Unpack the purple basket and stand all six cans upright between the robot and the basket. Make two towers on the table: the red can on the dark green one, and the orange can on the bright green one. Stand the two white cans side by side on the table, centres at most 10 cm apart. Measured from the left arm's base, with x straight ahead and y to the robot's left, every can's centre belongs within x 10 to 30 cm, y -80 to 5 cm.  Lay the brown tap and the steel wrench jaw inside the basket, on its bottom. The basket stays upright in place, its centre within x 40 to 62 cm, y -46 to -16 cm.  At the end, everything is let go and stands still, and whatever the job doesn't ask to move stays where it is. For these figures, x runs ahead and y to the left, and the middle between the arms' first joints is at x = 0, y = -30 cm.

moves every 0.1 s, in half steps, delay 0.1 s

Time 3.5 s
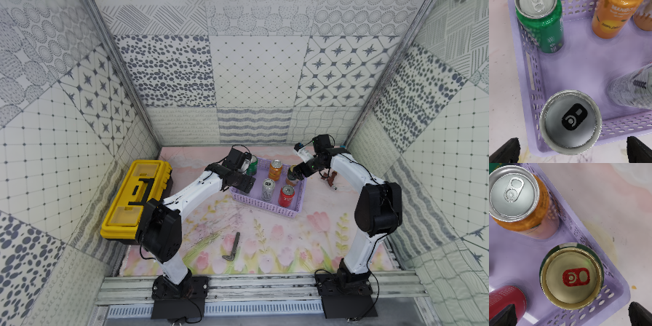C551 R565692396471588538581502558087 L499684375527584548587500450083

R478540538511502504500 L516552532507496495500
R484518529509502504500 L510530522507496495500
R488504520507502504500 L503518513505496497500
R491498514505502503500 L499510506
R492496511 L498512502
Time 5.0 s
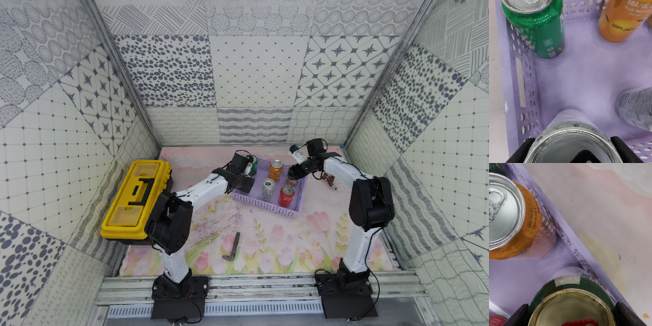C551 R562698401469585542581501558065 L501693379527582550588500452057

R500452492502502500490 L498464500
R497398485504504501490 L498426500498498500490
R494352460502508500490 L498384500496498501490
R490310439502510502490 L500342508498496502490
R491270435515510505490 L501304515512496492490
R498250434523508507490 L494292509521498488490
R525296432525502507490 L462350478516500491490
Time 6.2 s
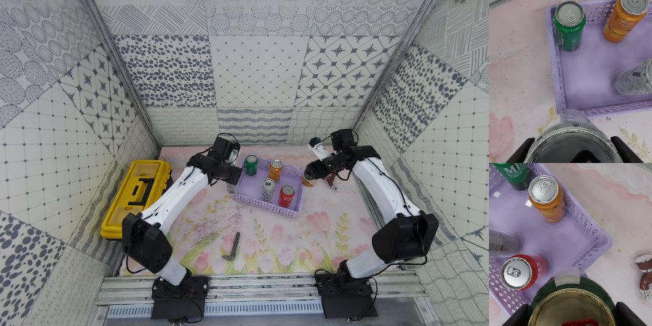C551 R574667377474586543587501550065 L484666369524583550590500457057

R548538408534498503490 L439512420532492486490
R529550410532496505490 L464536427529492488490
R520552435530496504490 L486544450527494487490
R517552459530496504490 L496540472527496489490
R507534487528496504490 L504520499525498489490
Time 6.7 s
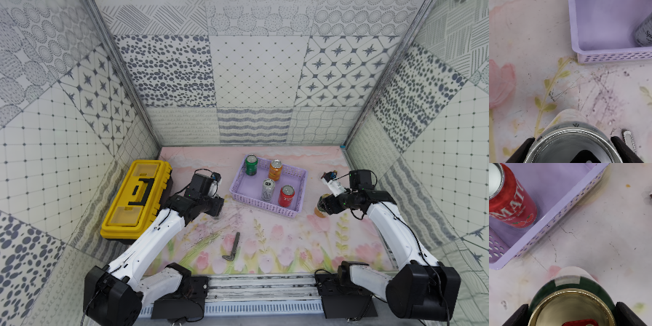C551 R586688351477587544589501545065 L470683346521583552593500462057

R499522506524494503490 L507506514522498490490
R495494522522494503490 L511482525522500490490
R496480528522494503490 L513470527520500492490
R497476524520496504490 L511468525518500492490
R498484518514496503490 L510472522516500493490
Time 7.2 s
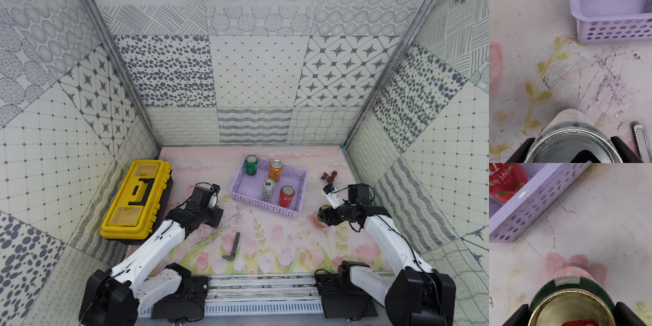C551 R587698347477587545589501545065 L469693342521583551593500462057

R498490512510498502490 L506480518511500496490
R498492510508498502490 L505486513509502496490
R500498510505498503490 L505492513507502497490
R500506510502498502490 L506500511502502498490
R500504508 L506500509
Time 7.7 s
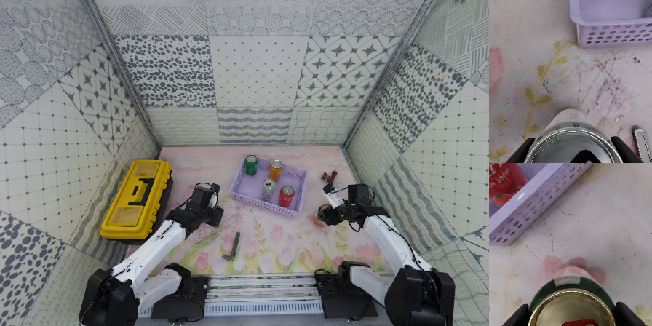C551 R588699348477586546589500545065 L470693343522582553593500462057

R500504500 L505500505
R501504494
R499504494
R499504494
R501504494
R501504494
R501504494
R501502496500500500518 L500500498500500500517
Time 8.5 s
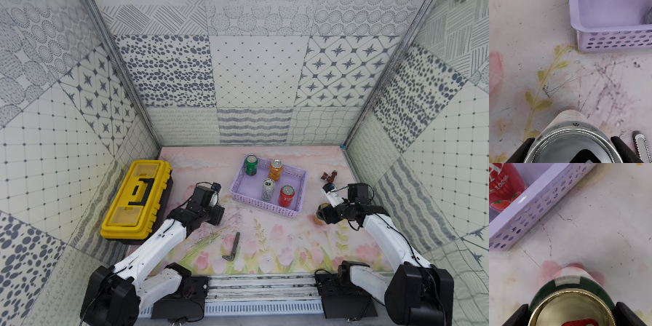C551 R587699349476585547589500545065 L470693345522581554593500462057

R500498500500500500518 L500498500500500500518
R500498500500500500515 L500498500500500500514
L500496500
R501474486494502501500 L499474496498500502500
R503456474485504501500 L496456491493500503500
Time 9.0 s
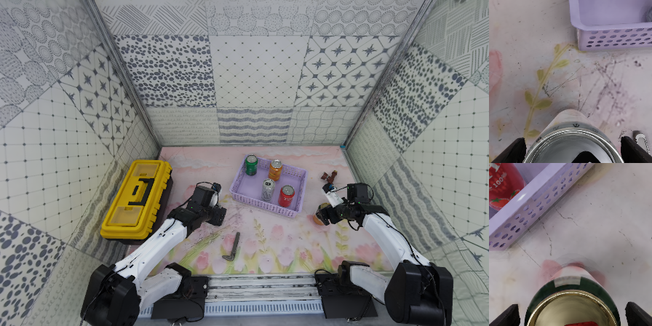C551 R587700349476586546589501545082 L470694344522582553593500462074

R498414502490504500500 L512426531502500498500
R491380533500506500500 L530410570513500495500
R457376569508500502500 L553428615518502492500
R425390584512494502500 L566448641522506492500
R384420574511486504505 L578464653522508490513
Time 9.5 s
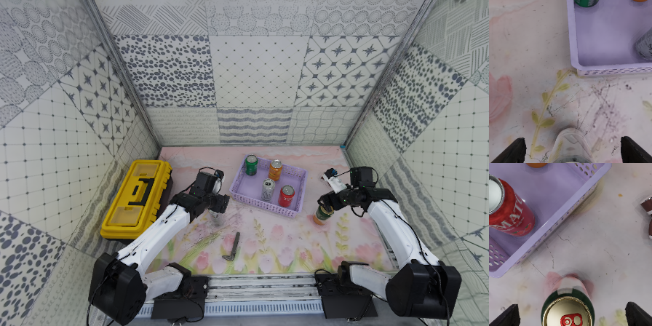C551 R584681357476585547589500546082 L474683356522580555593500462074

R364436561515486507505 L583464657527510489513
R373478522509486506500 L586462653527510487508
R388510499505486505500 L587460649525510489500
R431522496504492503500 L587460639522508490500
R459526500 L589458631518506492500
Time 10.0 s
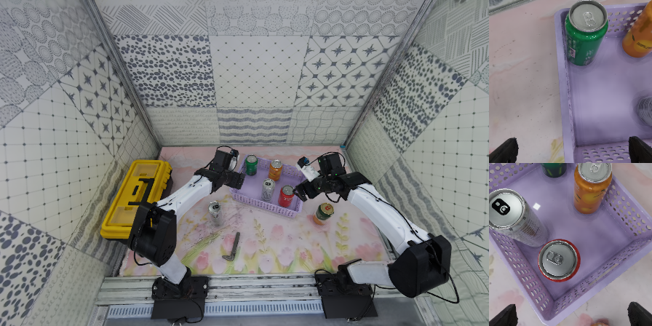C551 R557676363466582545580500560086 L489683384527575560591500459086

R486514507 L581460609516506491500
R496500509 L574462593514504493500
R498494508 L549486559509502496500
R499494506 L533506540
R498496502 L515512517
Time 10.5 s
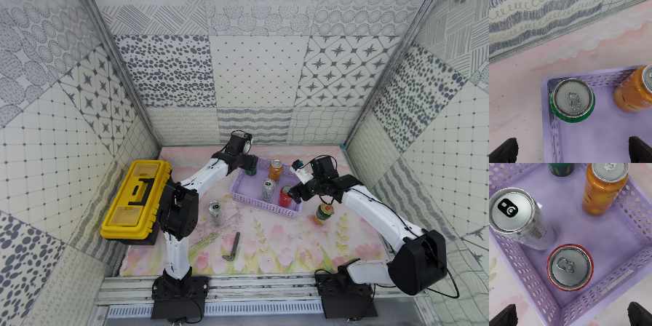C551 R554680364466582546580500560086 L503679404532569565590500456086

L509502516
L509488514
L509482514505498495500
R500496500 L509482514505498495500
R500496500 L507482514505498497500
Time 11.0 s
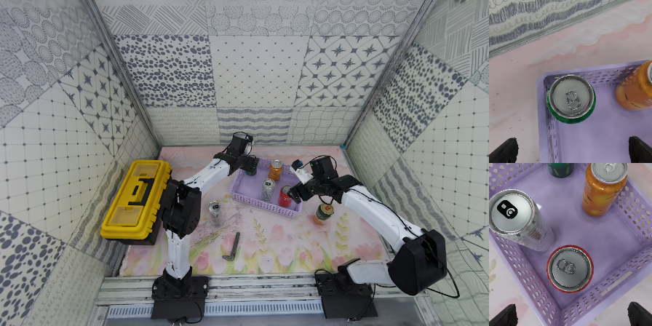C551 R554680364466582546581500559086 L503682404531570564590500456086

L506488509
L505496505
hold
hold
hold
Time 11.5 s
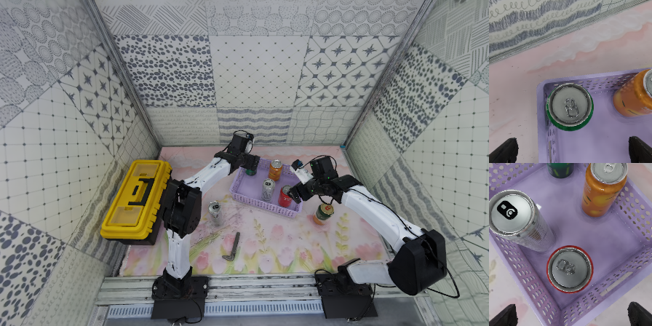C551 R554680364466582546581500559086 L504681406532569565590500457086

L500496502
L500496502
hold
hold
hold
